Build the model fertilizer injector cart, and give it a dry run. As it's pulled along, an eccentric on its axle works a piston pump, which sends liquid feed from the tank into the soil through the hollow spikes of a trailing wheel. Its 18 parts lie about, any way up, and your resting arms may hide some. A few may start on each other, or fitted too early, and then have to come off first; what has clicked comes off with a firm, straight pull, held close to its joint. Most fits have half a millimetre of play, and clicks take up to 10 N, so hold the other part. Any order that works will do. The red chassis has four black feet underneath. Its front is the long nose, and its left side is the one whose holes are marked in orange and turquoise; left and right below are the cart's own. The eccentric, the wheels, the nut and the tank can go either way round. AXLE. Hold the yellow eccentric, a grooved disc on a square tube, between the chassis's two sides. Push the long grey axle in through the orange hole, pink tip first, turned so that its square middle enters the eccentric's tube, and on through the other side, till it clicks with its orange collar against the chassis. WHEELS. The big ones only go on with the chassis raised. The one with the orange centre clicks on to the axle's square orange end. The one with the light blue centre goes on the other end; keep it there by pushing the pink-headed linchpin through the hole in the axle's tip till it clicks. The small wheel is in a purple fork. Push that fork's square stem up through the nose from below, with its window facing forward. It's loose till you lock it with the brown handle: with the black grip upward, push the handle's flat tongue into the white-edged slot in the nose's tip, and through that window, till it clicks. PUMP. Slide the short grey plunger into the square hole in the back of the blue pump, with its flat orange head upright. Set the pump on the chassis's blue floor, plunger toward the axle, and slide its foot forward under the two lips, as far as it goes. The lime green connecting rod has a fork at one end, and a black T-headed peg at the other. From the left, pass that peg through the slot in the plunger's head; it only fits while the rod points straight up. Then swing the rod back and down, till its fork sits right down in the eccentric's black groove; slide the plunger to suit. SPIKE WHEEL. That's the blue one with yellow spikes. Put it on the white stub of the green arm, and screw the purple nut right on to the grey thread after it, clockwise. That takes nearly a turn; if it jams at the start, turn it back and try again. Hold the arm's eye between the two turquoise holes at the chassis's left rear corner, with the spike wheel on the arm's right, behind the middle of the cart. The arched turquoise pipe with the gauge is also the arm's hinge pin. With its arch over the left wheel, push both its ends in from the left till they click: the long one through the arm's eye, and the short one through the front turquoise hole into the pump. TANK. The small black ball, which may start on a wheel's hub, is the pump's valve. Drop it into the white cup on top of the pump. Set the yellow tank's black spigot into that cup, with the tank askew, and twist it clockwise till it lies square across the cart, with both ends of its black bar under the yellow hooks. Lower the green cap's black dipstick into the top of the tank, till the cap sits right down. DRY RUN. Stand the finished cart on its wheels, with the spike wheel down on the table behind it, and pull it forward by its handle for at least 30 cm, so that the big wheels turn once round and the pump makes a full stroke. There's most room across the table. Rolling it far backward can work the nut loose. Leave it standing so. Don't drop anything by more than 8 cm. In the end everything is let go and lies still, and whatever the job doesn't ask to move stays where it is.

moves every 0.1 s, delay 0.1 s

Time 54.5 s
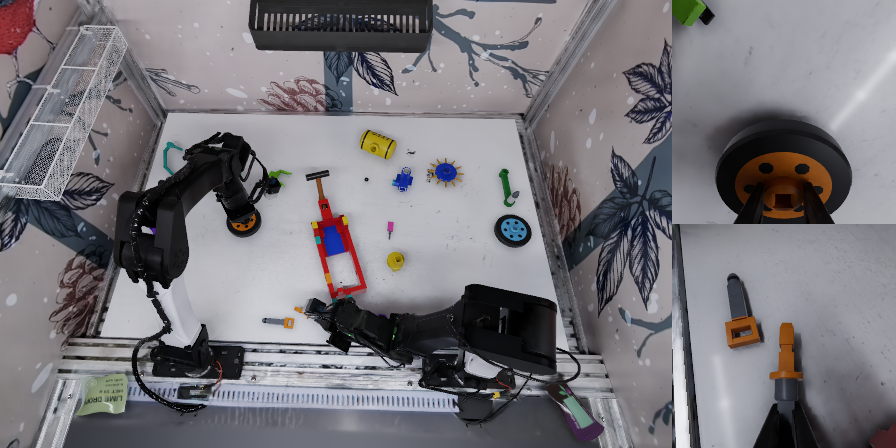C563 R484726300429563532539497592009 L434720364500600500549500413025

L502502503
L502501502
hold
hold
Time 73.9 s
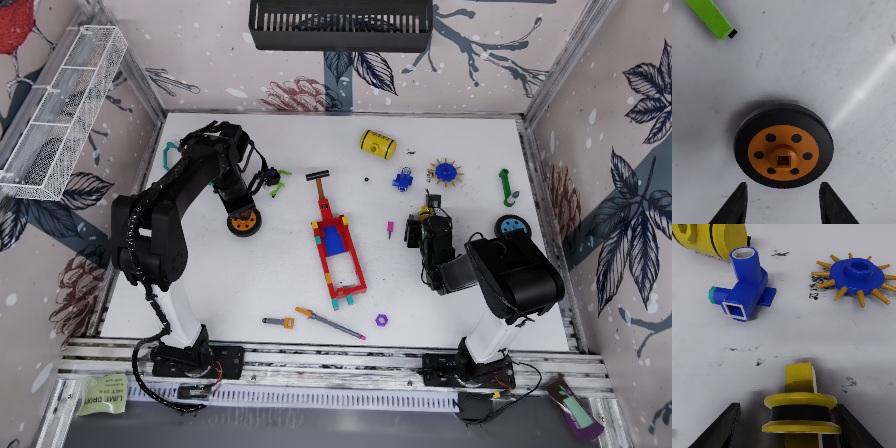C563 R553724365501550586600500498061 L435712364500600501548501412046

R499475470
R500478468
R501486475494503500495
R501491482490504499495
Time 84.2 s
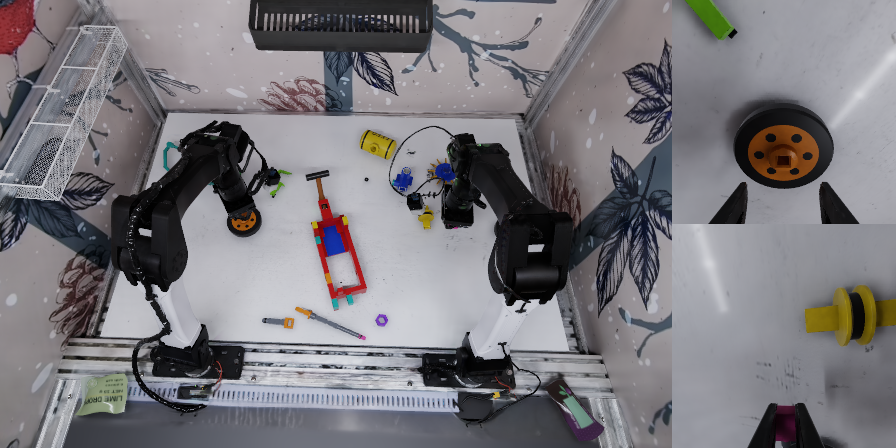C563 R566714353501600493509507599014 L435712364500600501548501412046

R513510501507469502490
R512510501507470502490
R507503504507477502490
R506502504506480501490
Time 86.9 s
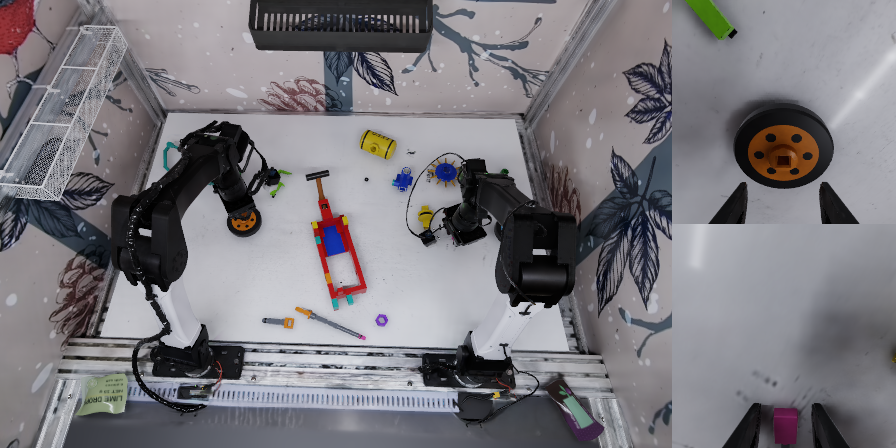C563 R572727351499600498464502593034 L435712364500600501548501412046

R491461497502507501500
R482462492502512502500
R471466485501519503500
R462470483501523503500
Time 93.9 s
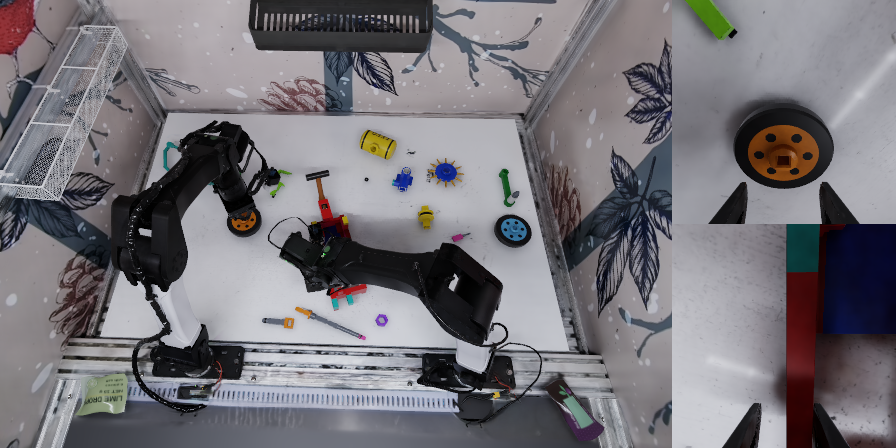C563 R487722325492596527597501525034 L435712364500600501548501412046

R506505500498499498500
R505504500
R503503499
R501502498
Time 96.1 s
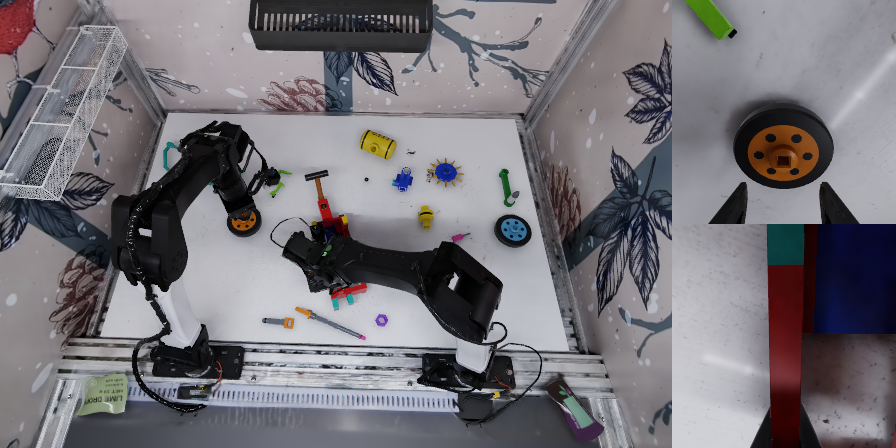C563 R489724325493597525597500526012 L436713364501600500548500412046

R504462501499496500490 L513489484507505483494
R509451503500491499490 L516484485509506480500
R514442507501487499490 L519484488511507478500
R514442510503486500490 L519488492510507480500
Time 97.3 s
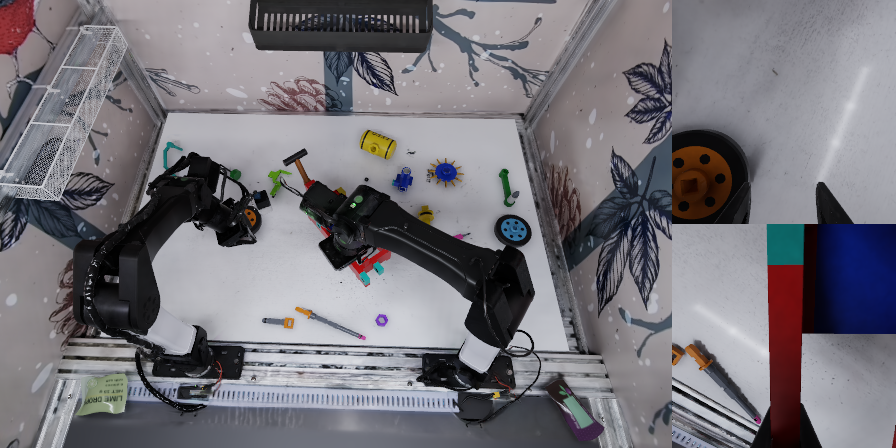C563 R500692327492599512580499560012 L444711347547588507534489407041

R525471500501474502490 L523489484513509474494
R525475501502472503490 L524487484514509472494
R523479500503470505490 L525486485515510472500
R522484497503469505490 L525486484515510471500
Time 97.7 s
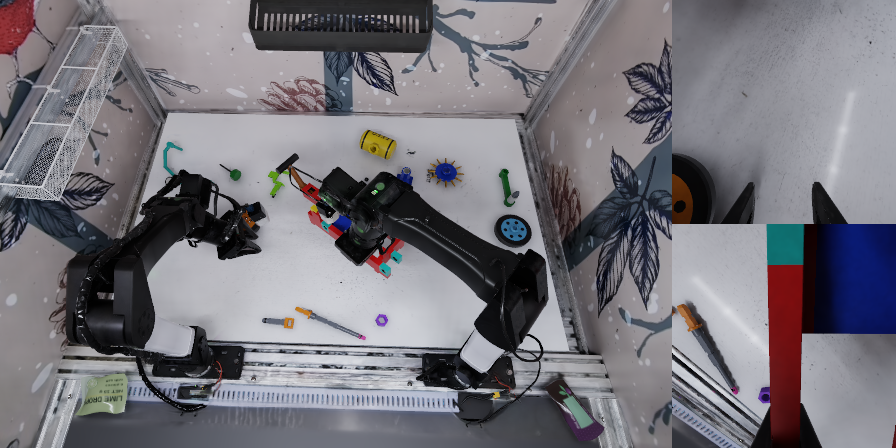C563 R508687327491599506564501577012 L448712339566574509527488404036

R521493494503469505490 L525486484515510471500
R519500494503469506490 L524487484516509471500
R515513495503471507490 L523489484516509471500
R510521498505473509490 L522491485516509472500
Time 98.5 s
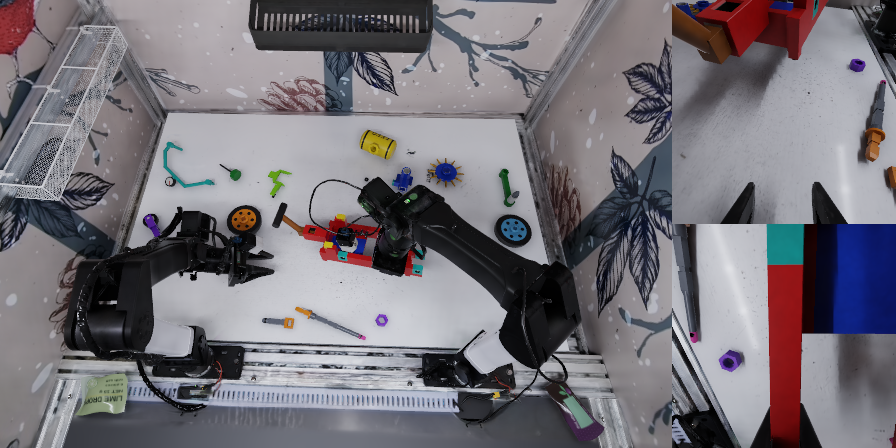C563 R521701322487599496523507597012 L458714327592538507510493401036

R500525503507480512490 L508493495509504486500
R498522504508481512490 L505487504509503491500
R495519507509482513490 L504488504506502493500
R491507508508486512490 L503490502504502495500
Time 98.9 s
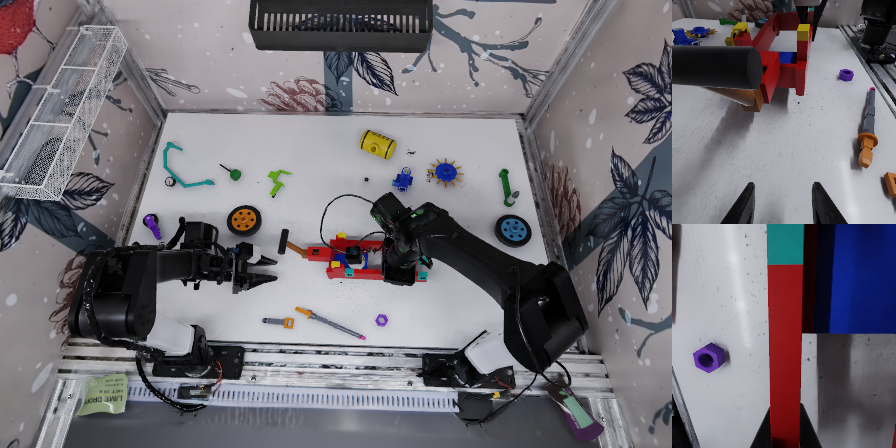C563 R526714320484599493507508599012 L459714325595530507508497400036

R490502508508489511490 L503491501503502495500
R488500508507491511490 L502493500502501496500
R491504505506493510490 L502495501502501497500
R494505503504493508490 L501498501
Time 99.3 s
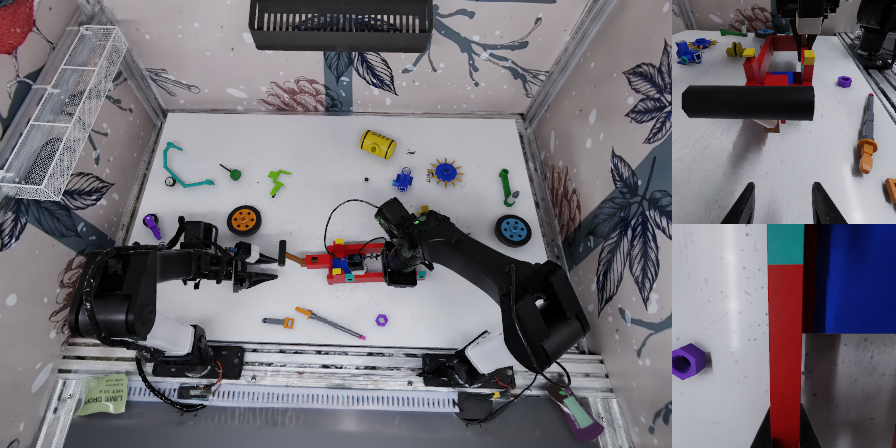C563 R526718321481598495498505600012 L460712326596526506507499400036

R493504503504495508490
R491503504504495508490
R491503504503497507490
R491503504503497507490
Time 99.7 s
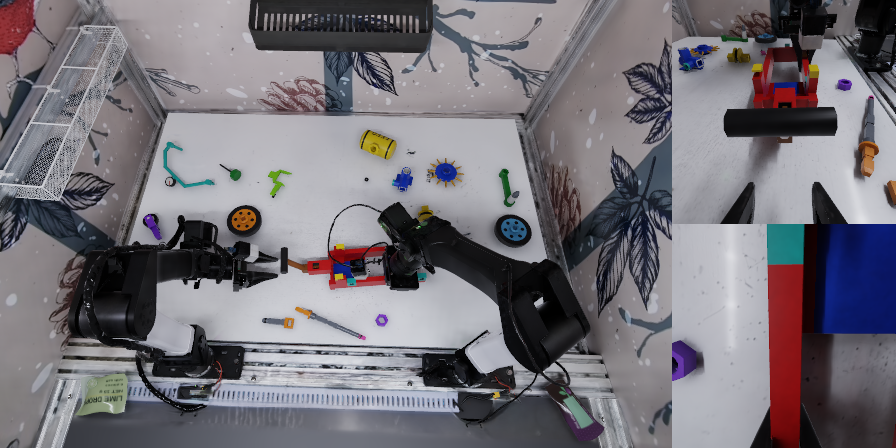C563 R527721321479598496495503600012 L460712326597525506507500400036

R491502504502498506490
R492503503501499506490
R492504502501499505490
R493504500501499505490
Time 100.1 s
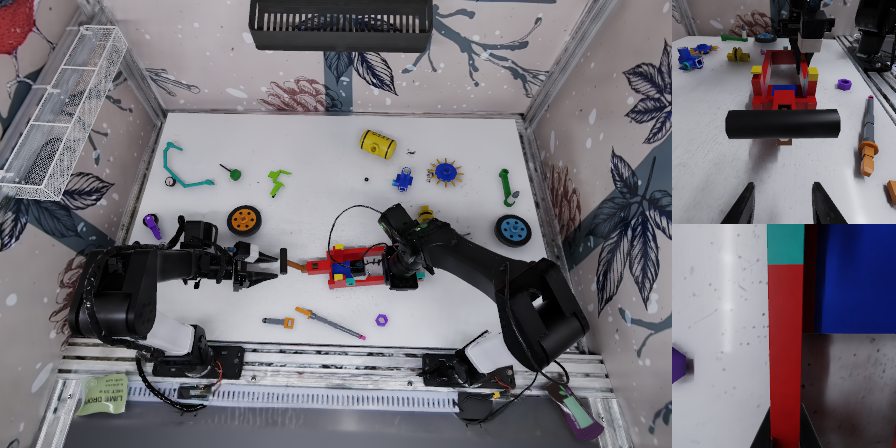C563 R526722322477597497494501600012 L460712326597525506507500400036

R494505500500499504490
R495504500500499503490
R496502499
R496502499
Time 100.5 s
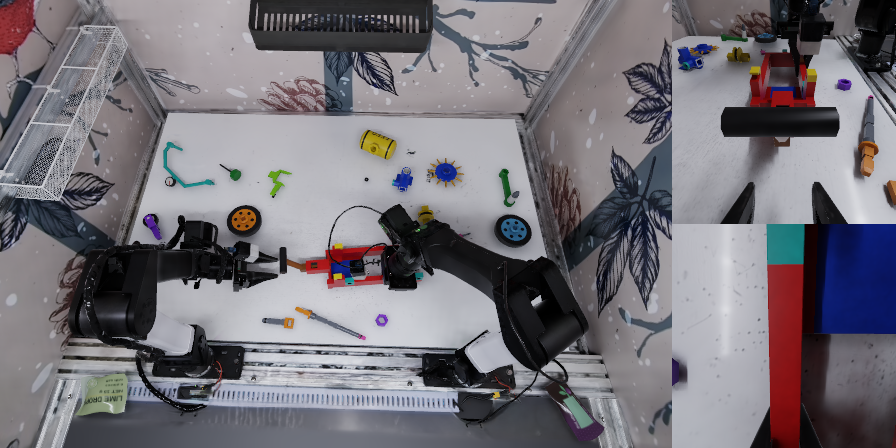C563 R525723322476597498494501600012 L460712326597525506507500400036

R497501499
R497501499
R497501499
R498501499
R498501499
hold
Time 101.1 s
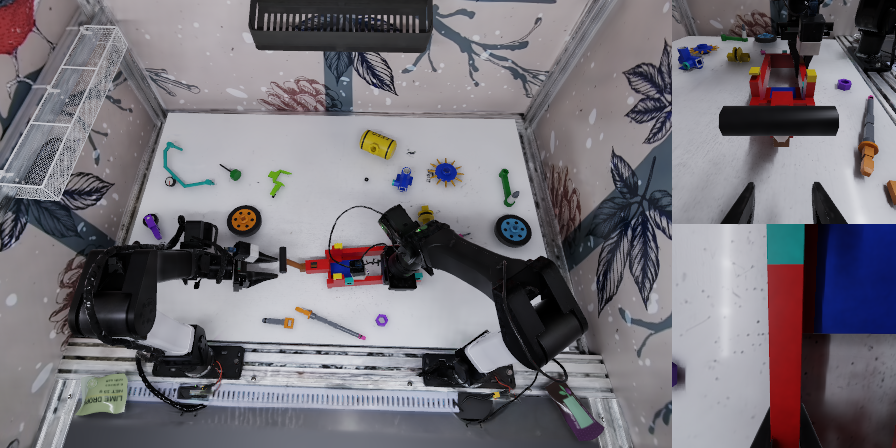C563 R525724322475597498494501600012 L460712326597525506507500400036

hold
hold
hold
L505501501
L509503501
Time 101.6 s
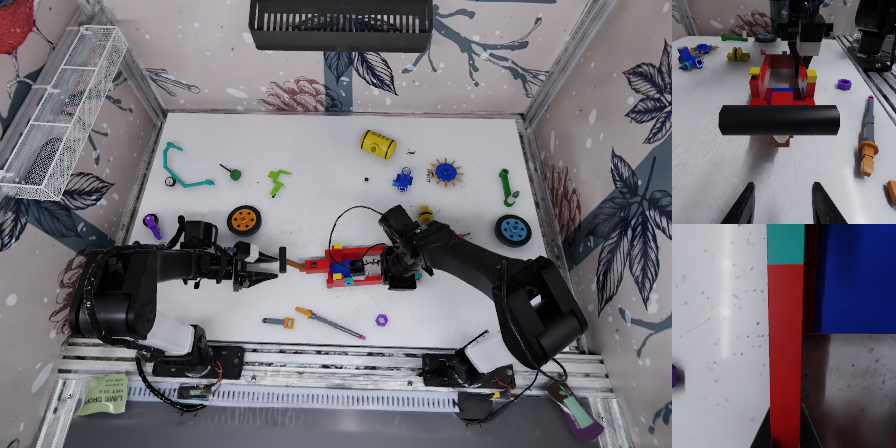C563 R525724322475597498494501600012 L460712326597525507507499400036

L518505502
L523506505
L518503508
L515500513504498500500
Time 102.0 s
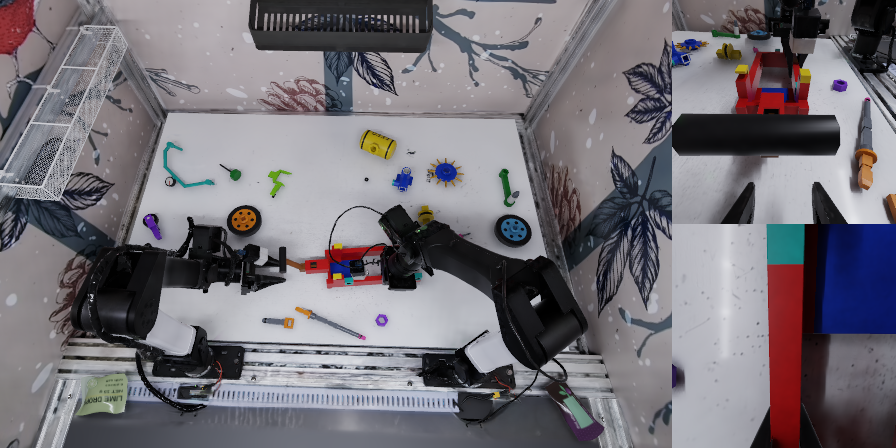C563 R525724322475597498494501600012 L466715324597525503504495400036

L514498514505497500500
L515499510504498500500
L512499507503498500500
L509498508504498500500
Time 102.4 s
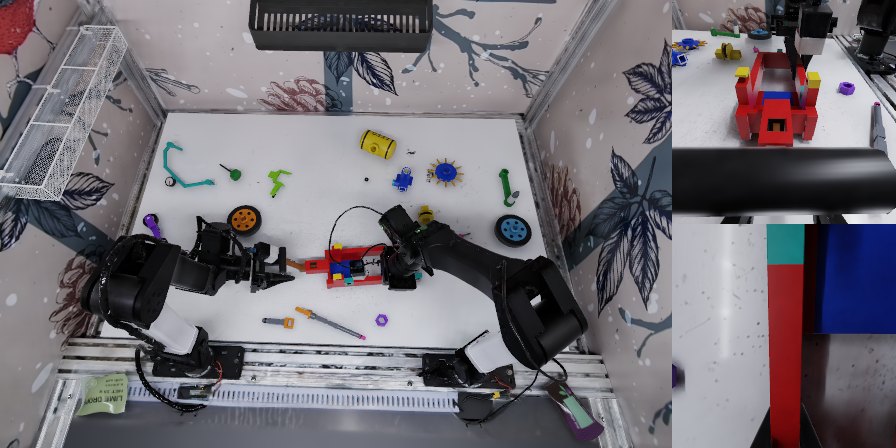C563 R525724322474597498494501600012 L471716326597525504505496400036

L508499507504498500500
L509500505504498500500
L509500504503498500500
L508500503504498500500
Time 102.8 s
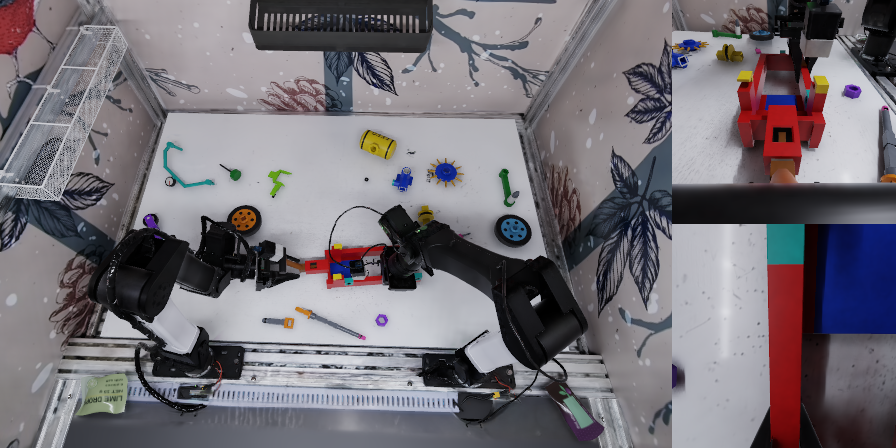C563 R525724322474597498493501600012 L473716327597525504505496400036

L507499504504498500500
L505499504504499500500
L503498503503499500500
L501498503503499500500
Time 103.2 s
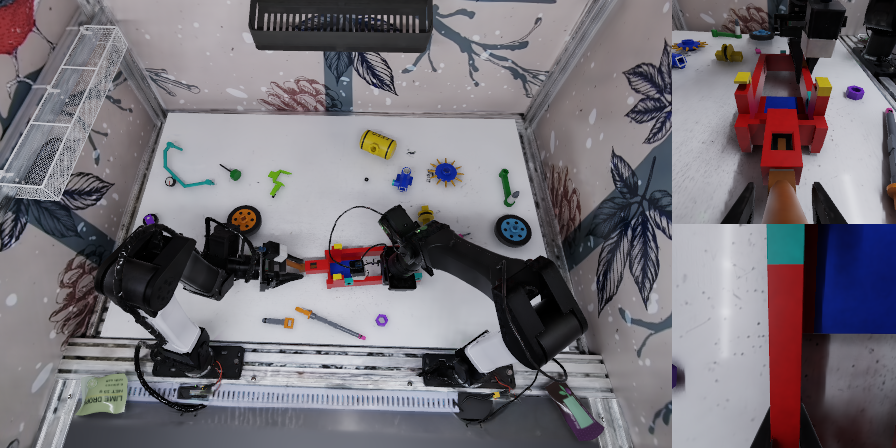C563 R525724322474597498493501600012 L475716327597525505506497400036

L501498503503499500500
L501498503504499500500
L501498503504499500500
L501498502503499500500
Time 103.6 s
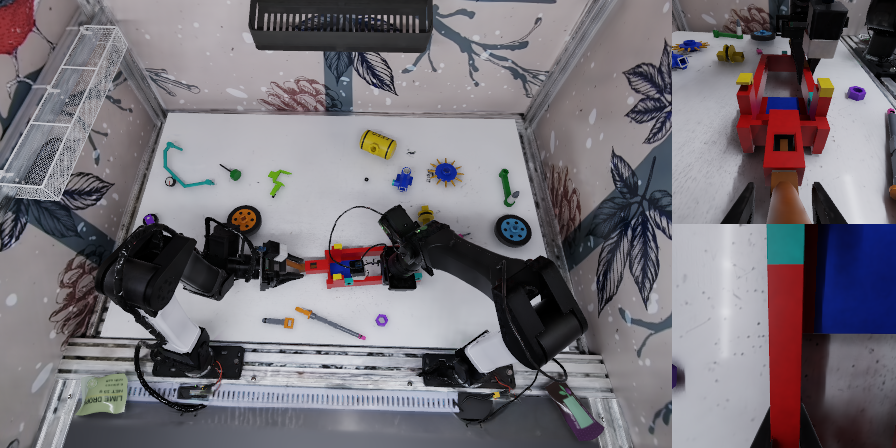C563 R525724322474597498493501600012 L475716328597525506506498400036

hold
hold
L500500499500500500464
L500500499500500500464
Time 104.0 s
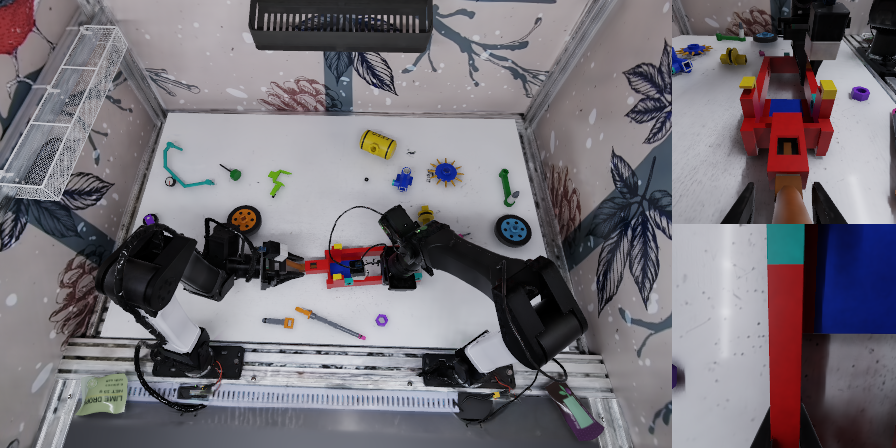C563 R525724322474597498494501600012 L475716328597525506506500400015

L500500500500500500486
L500500500500500500486
L500500500500500500486
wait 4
R500500500 L499501500
R501501500 L498501501
R502502500 L498502500499499501490
R502503500500500499490 L497502500
R503504499 L497502500
R504504499 L496503500
R504505499500500498490 L496503499
R505506499 L495503499498499501490
R505507499500500497490 L494504500498498501490
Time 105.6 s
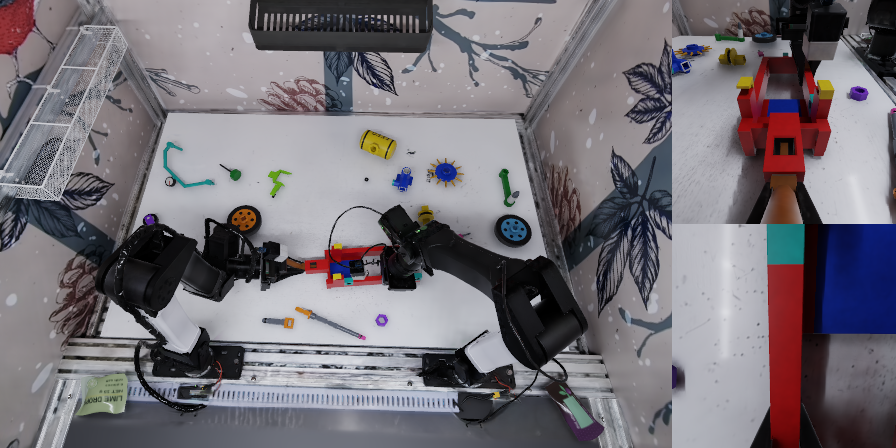C563 R525724322474597498494501600012 L475716328597525506506500400015

R506508499500500497490 L494504499497498501490
R506508499500500496490 L494504500497498501490
R507509499500501496490 L494505500497498502490
R507510499500501496490 L494505500497498502490
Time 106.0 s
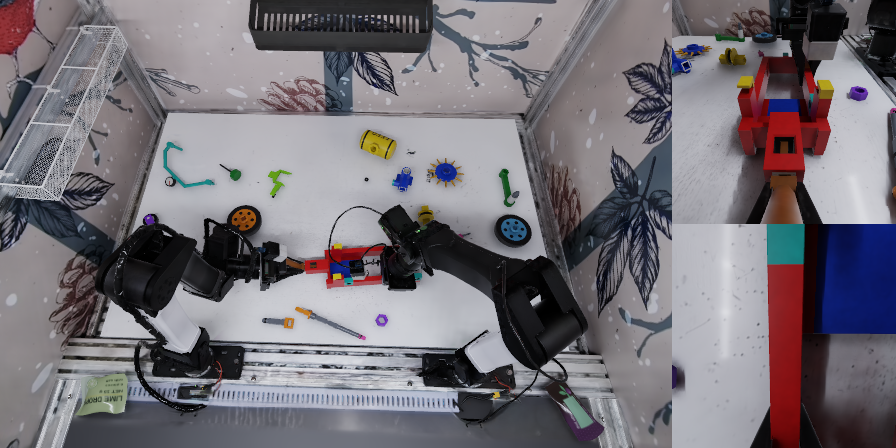C563 R525724322474597498494501600012 L475716328597525506507500400015

R508511499500501495490 L493505500496498502490
R507509499500500496490 L493504500497498501490
R505507499500500497490 L492504499497499501490
R504505499 L491503499
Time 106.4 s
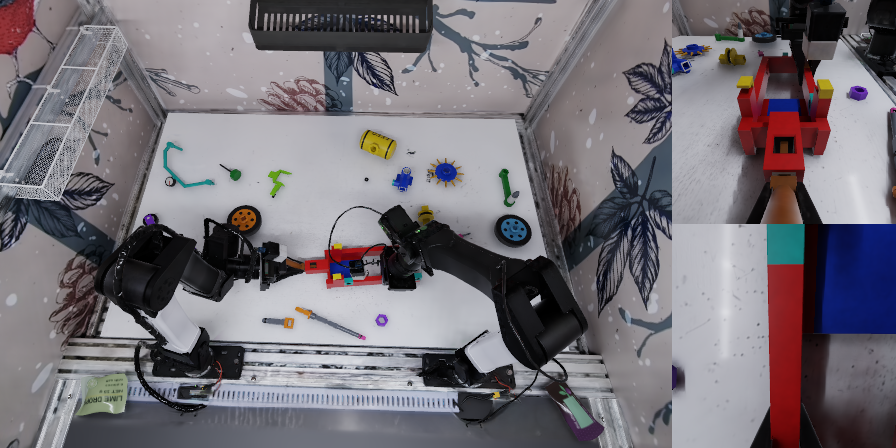C563 R524724322474597498494501600012 L475716327597525506506500400015

R503503499500500499490 L490502499498499501490
R503501499 L490501499499500501490
R502499500499501500490 L490501499
R503500500 L492501499
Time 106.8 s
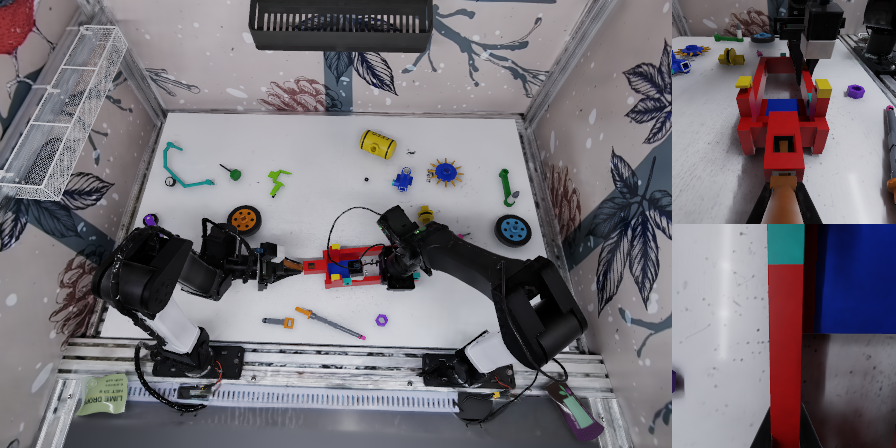C563 R523724322473596498493500600012 L473716327597524505506500400015

R505500500 L493501500
R506500500 L495501501
R506500501 L495502501
R506500501 L495502501
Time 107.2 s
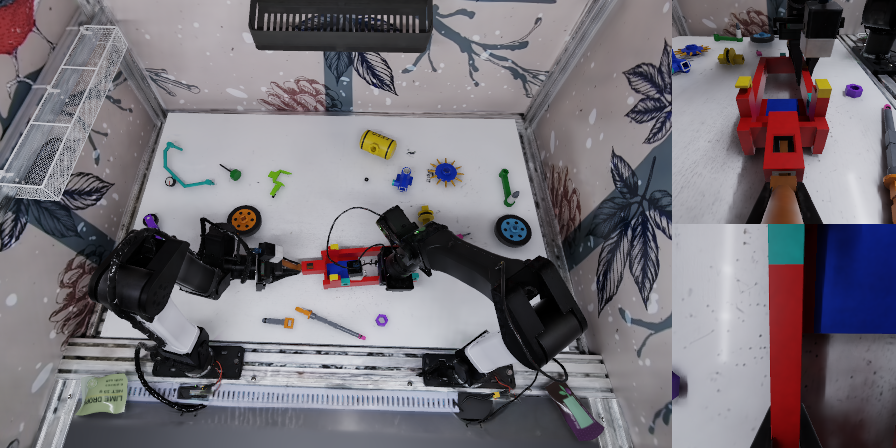C563 R523723322472596498493500600012 L473715327597525505505500400015

R506500501 L495502501
R507501501 L496502500
R507501501500500497490 L497502500
R508501501501500496490 L498502500
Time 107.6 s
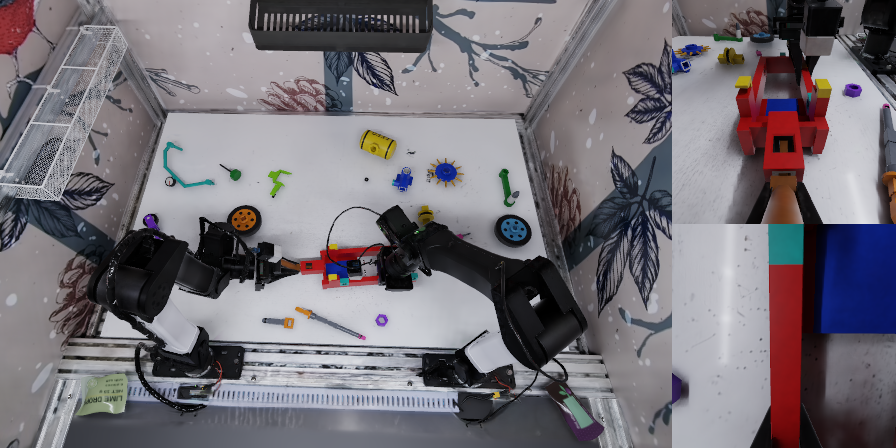C563 R522723322470596497493501600012 L472715327597525505505500400015

R508501501501500496490 L498501501
R508501501501500496490 L498501501
R508501501501500496490 L499501501
R508501501501500496490 L499501501
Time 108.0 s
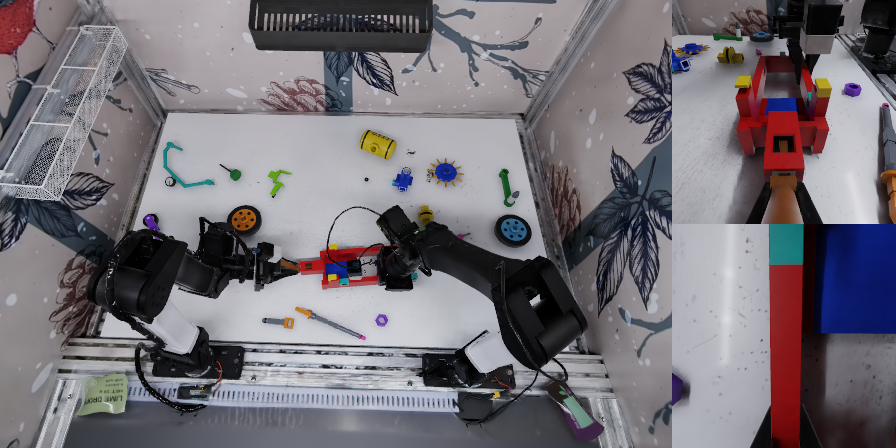C563 R522723322470595497493501600012 L472716327597525505505500400015

R508501501501500496490 L499501501
R508501501501500496490 L499501501
R508501500500500496490 L499501501
R508501500500500496490 L499501501
R508501500500500496490 L499501501
R508501500500500496490 L503501502
R508501500500500496490 L507501502
R507501500500500497490 L510501502
R507502499500500497490 L513501502
R505502499500501497490 L509501502
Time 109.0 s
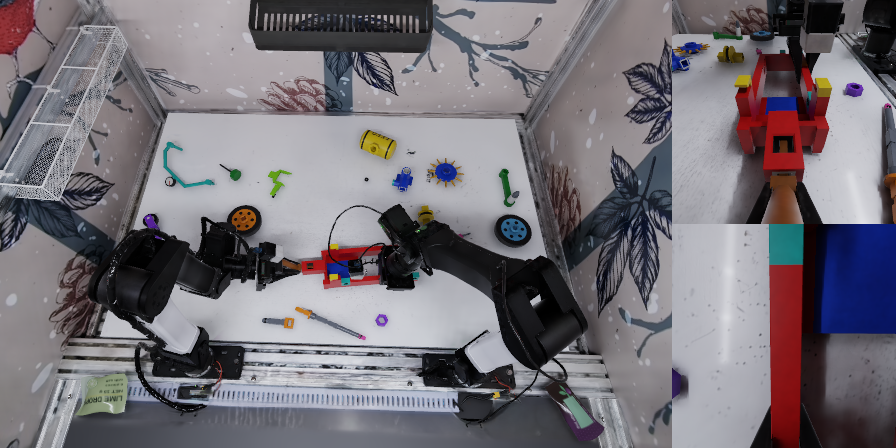C563 R523723322471596497492501600012 L473716327597525505505499400015

R504503498500501497490 L506501503
R503505498500501497490 L504501502499498500490
R504506498500501496490 L503501502
R504507497500501496490 L502502502
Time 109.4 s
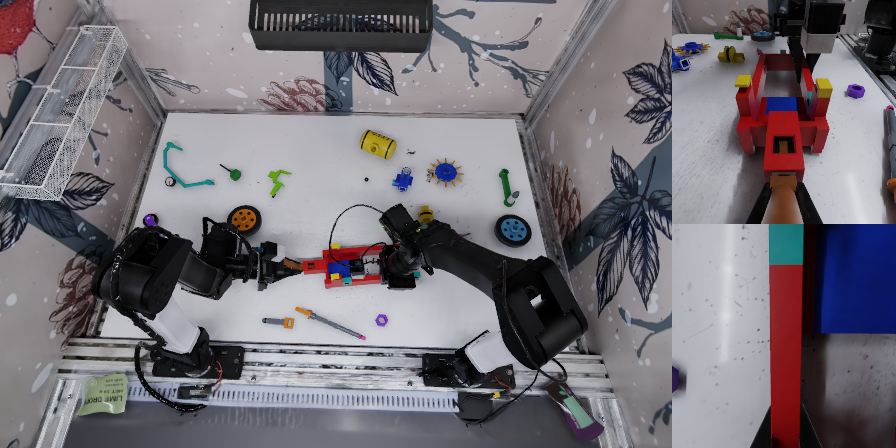C563 R524723322472596497492501600012 L473716327597525505506499400015

R505508498500501496490 L501502502
R506509498500501495490 L501503501499498501490
R507510498500501495490 L500503501
R507511498500501494490 L500504501498498501490
R508512498500501494490 L499504501498497501490
R509513498500501494490 L498505501498497501490
R509514498500502493490 L498505501497497501490
R510515497500502493490 L497506501497497501490
R511516497500502492490 L497506501497496502490
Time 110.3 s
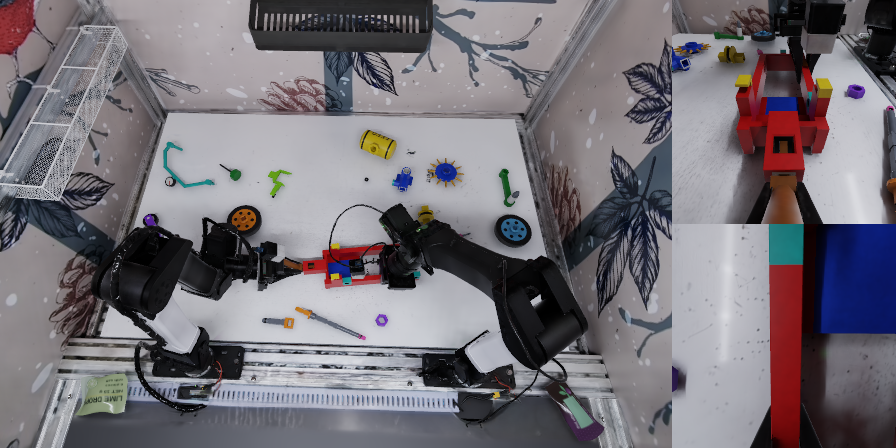C563 R523723322472596497492500600012 L473716327597525505506499400015

R509513497500502493490 L496505501497497501490
R507511497500501494490 L496504500498498501490
R506508498500502495490 L495503500
R505506498500502496490 L495501500499499500490
R503504498500501497490 L494501499
R502501498499501498490 L494500499499500500490
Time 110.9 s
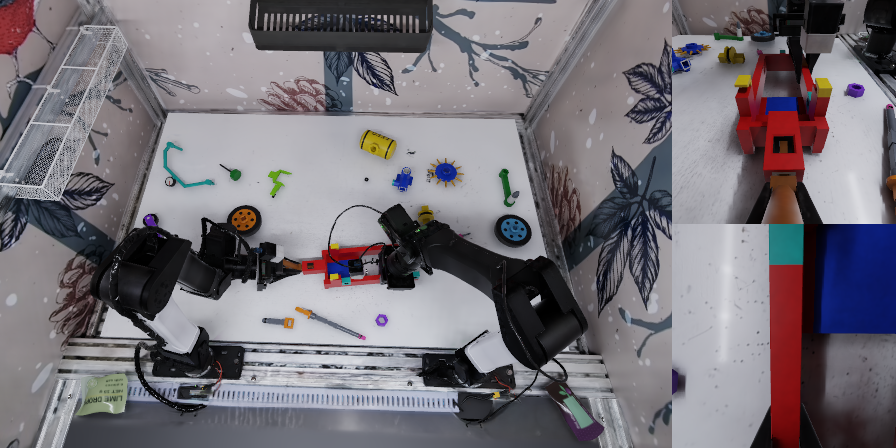C563 R523723322472596498492500600012 L473716327597525505506500400015

R503502498 L495500500
R505502498 L496500500
R506503497 L497501499
R506503497 L497501498
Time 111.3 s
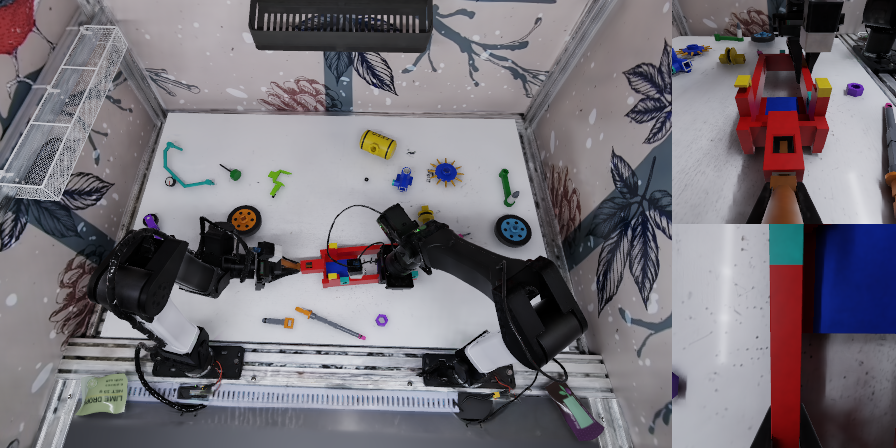C563 R522723322471596498492500600012 L472715327597525505505500400015

R506503497499501497490 L498501499
R507504497499501497490 L498502499
R507504497500501497490 L498502499
R507504497499501497490 L498502499
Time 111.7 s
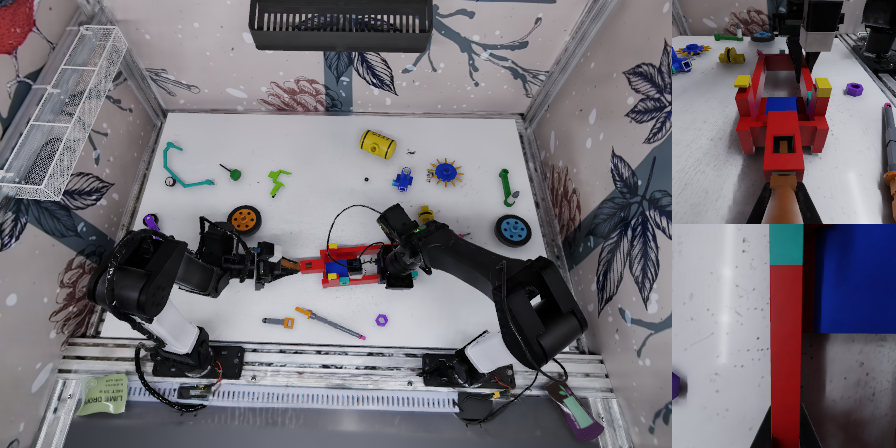C563 R522723322470595498492500600012 L472715327597525505505500400015

R507504497499501497490 L498502499
R507504497499501497490 L498502499
R507504497499501497490 L498502499
R507504497499501497490 L498501499
R507504497499501497490 L498501499
R505504498 L499501500499500500490
R504504499500500498490 L500500500
R502504499500500499490
R500505500
R500505500500500500514
R501505500500500500508
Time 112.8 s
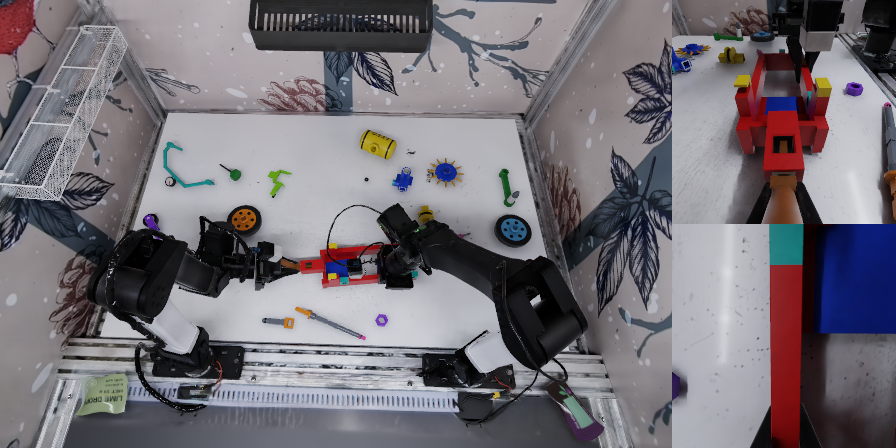C563 R522723322470596498492500600013 L472716327597525505505500400015

R501504500500500500506
R497504500
R497504499
R497504499499502502500
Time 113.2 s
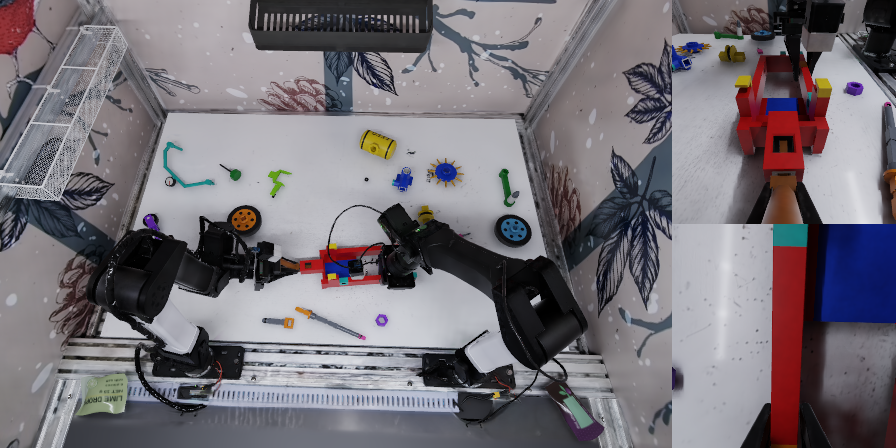C563 R523723323472596498490499600020 L472716327597525505505500400015

R497504499499503502500
R499504500500502498500
R502503500500502493500
R506503499500502487500
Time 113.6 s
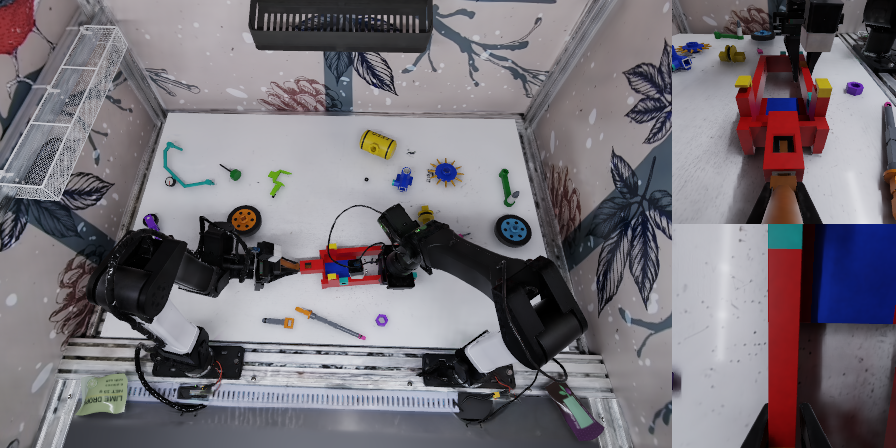C563 R523723323472596499492499600020 L472716327597525505505500400015

R509502500500502482500
R511501501501502479500
R513499501501502478500
R510498501502501483500
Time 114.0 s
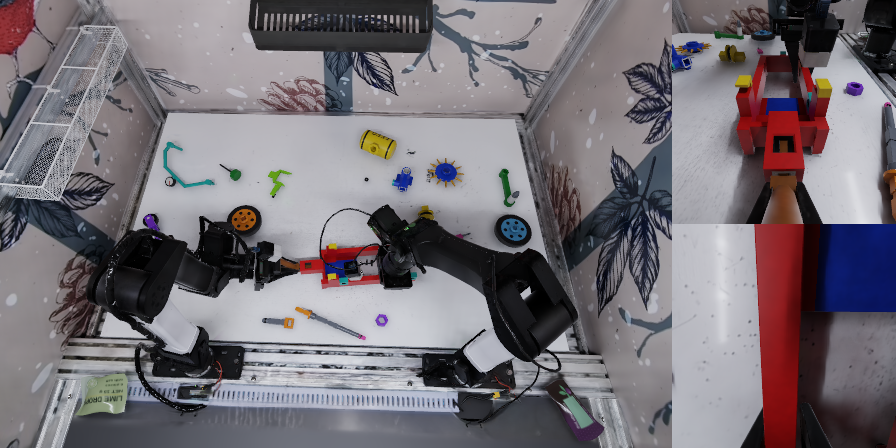C563 R526724323491600499492500600020 L472716327597525505506499400015

R507497501501501489500
R504497500501501494500
R502497500500501497500
R501498499
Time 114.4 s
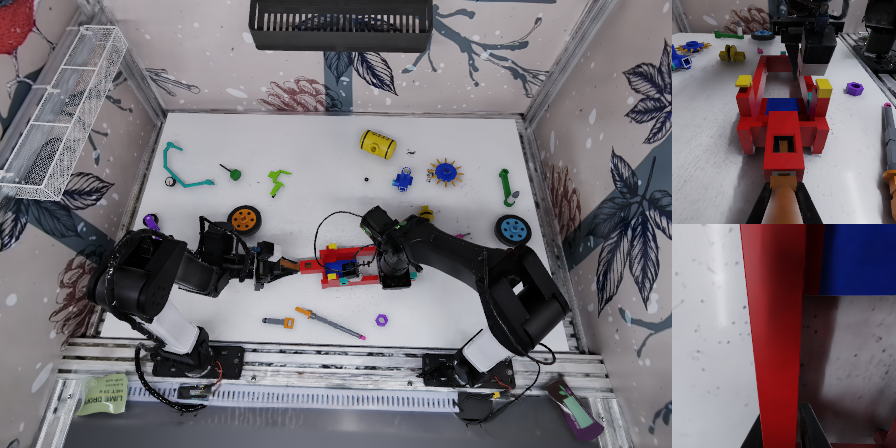C563 R527724323497600500493500600020 L472716327597525505506499400015

R501498499
hold
hold
hold
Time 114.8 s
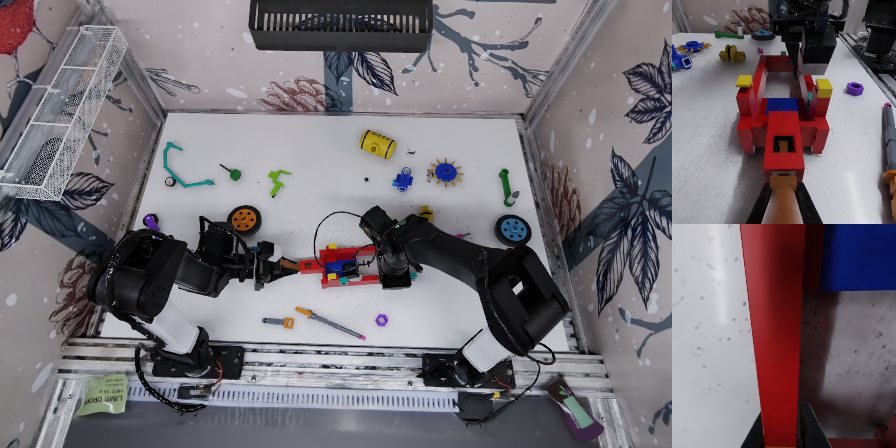C563 R527724323499600499494501600020 L472716327597525505506499400015

hold
hold
R499500500500499500480
R499500500500499500480
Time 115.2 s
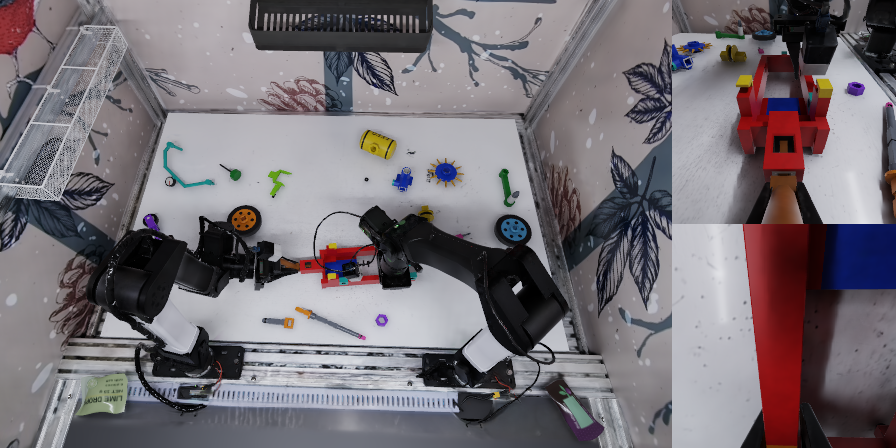C563 R527724323500600499493501600012 L472716328597526506506500400015

R499500500500500500489
R499500500500500500489
R499500500500500500489
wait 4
R500502501 L499500499
R501504501 L498501500
R502506501500500499490 L498501499500500500490
R503508502 L497502499
R504510502501500498490 L496502499499499500490
R505511502 L495503499
R505513503501500497490 L495503499498498501490
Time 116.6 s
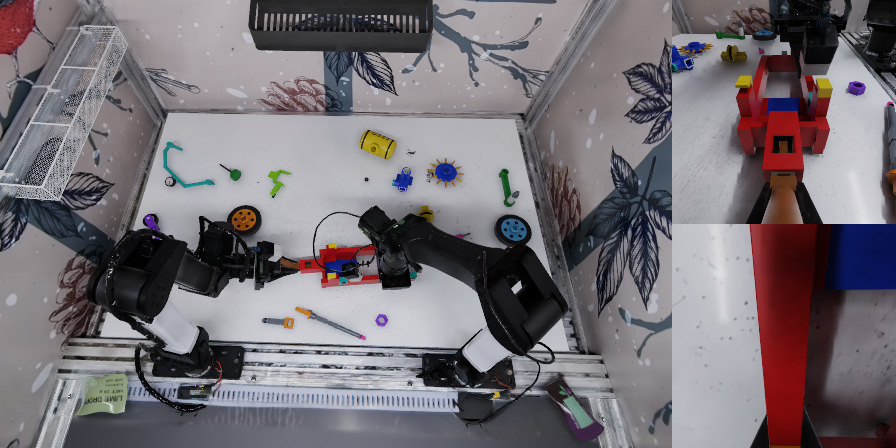C563 R527724323500600499493501600012 L471716328597526506506500400015

R506515503501500496490 L494504500498498501490
R506515503501500496490 L490504499
R506515503501500497490 L486503499
R505513502 L482503498
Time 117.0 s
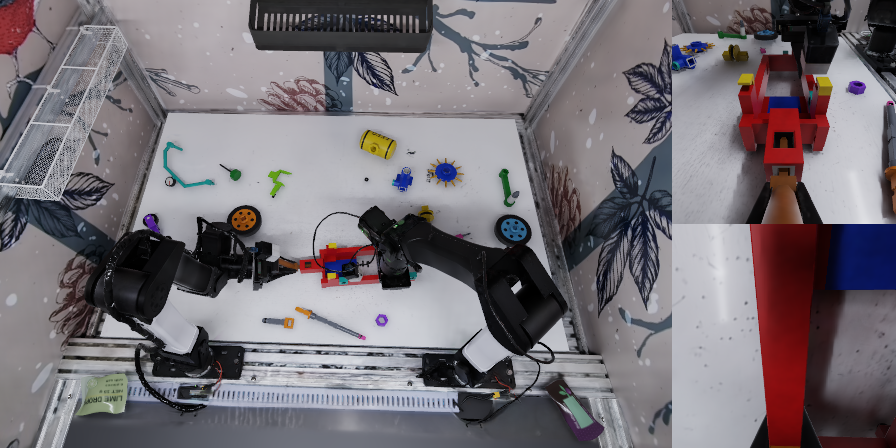C563 R527724323500600499493501600012 L469716328596525507507500400015

R505511502 L482502498
R504510502500500498490 L484502498499501500490
R504510502 L488502499
R503508502 L490501498
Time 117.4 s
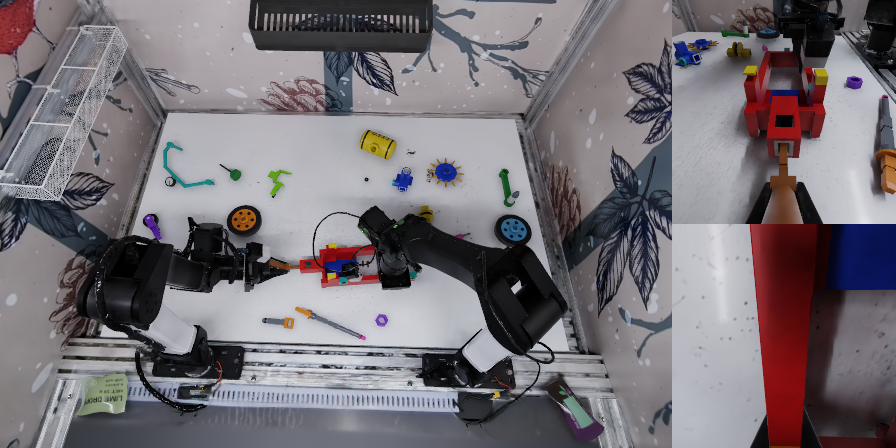C563 R527724323501600499494501600012 L464716327596525508508500400015

R502505501500500499490 L491501498500502500490
R501503501500500500490 L491500497
R499501500500500501490 L491499495
R499500500 L492500493497502499490
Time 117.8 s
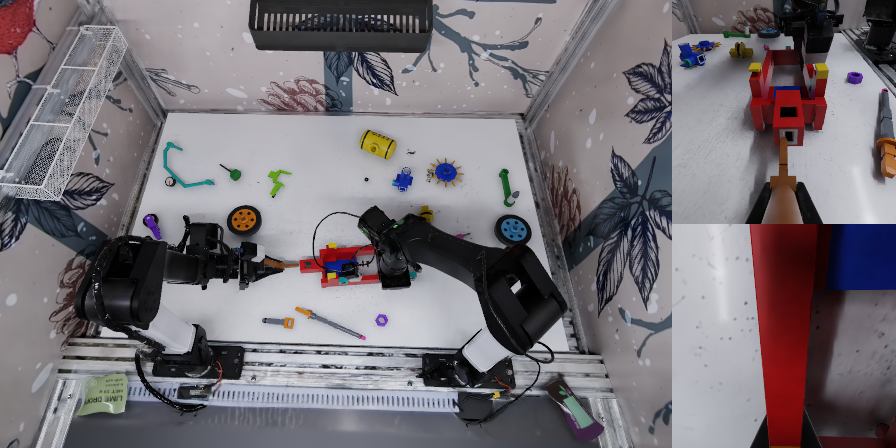C563 R527724323501600499494501600012 L462716328596526508507503400015

L495500493497502499490
L498500494496502499490
L500500494496502499490
L500500496496501498490
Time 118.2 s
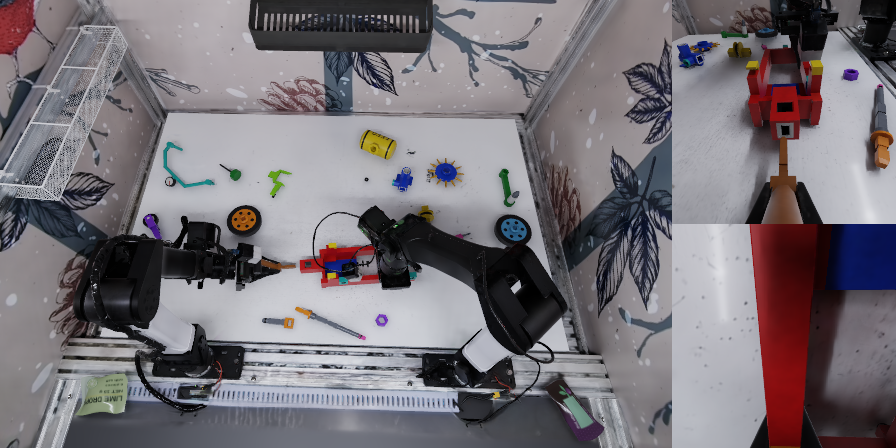C563 R527724323501600499494501600012 L460716327596526507506504400015

L500500497496500498490
L500500498496500498490
L499501498496500499490
L499501499496500499490
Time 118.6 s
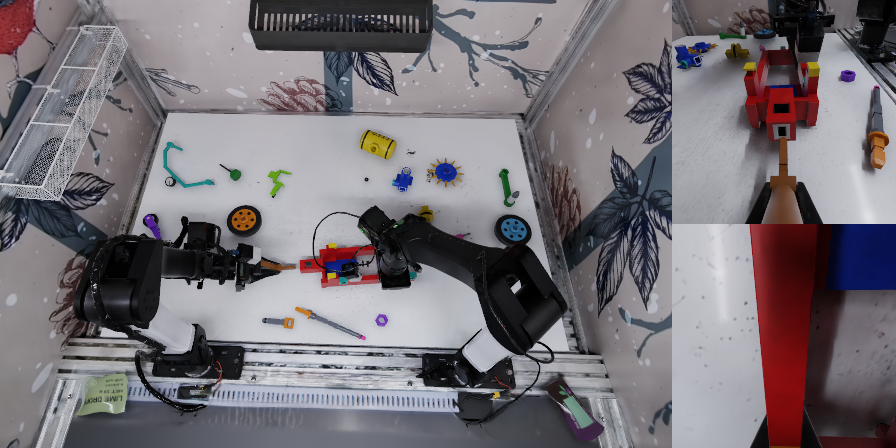C563 R527724323501600499494501600012 L461715327597525506505502400015

hold
hold
hold
hold
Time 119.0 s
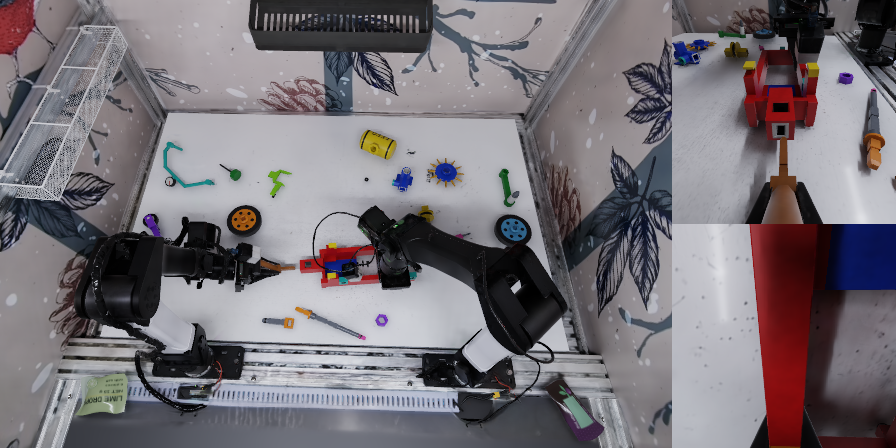C563 R527724323501600499494501600012 L460716326597525505505500400015

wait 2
R500495501
R500489501
R499478500
R497466500501502501490
R491463500501506502490
R484463501502510503490
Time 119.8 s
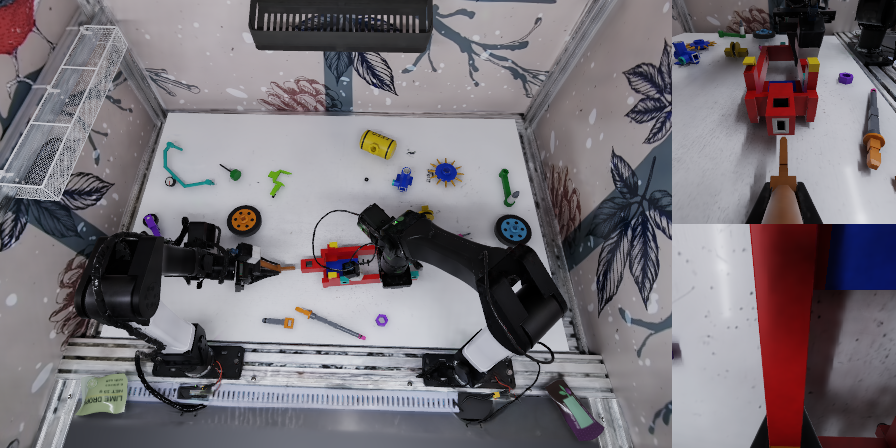C563 R528719323503600498495502600012 L460716327597525505505500400015

R478475499502515503490
R476487497501519503490
R476497497500521502490
R476502499499522502490
